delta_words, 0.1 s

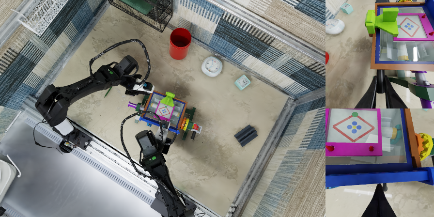R 6 1082 75, 28 81 52, 92 -8 -38, 0. L -77 1075 279, 66 71 -23, -33 1 -94, 16. Camera 1189, 0 98 18, 100 0 0

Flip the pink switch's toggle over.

R right 9 up 2 away 1 tipaway 1 L close 16
